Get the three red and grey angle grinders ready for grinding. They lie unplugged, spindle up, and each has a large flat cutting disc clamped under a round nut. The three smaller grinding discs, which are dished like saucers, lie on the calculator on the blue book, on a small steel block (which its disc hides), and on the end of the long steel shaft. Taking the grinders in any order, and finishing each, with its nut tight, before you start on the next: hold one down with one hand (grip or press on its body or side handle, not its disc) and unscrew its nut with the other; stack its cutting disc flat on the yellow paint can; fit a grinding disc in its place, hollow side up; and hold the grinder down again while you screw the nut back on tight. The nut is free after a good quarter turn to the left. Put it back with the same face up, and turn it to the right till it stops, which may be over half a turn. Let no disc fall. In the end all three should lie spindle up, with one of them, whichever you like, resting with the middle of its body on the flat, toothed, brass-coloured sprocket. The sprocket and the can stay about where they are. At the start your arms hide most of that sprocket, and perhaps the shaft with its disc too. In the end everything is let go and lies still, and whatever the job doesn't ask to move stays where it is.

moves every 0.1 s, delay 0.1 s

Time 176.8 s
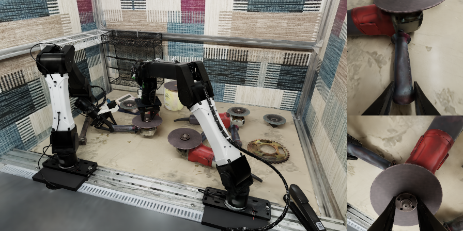C529 R471630477487598515588505547039 L431646484572569493487504401038

R504474502505472503490 L502515492497501501490
R505483501503473501490 L502516491497501501490
R505492500501473500490 L502516491497501501490
R506491500501473500490 L501516491
R506491500500473500490 L501516492
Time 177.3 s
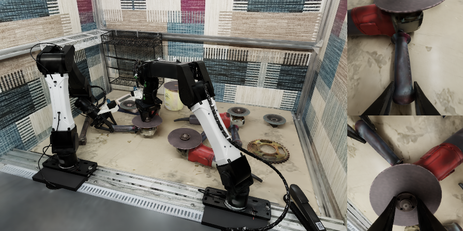C529 R470630477482598512569504572039 L431646484573568493487504401038

R506491500501472500490 L501516492498501501490
R506491500501471499490 L501516491498502501490
R506491500501472500490 L501516491498502501490
R507491500500473500490 L501516491498502501490
R507492500500473501490 L501516492497501501490
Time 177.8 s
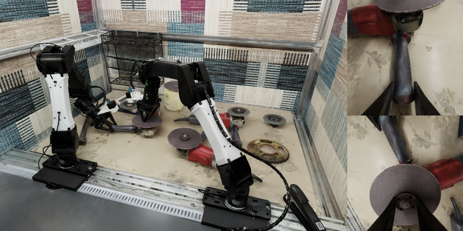C529 R470630476479598507541502591039 L431646484573568493487504401038

R507492500500473501490 L501516491497501501490
R507493500500474501490 L501516491498501501490
R507493501500474501490 L501517491498502501490
R507496500499474501490 L501517491498502501490
R505503501499473500490 L501517491498502501490
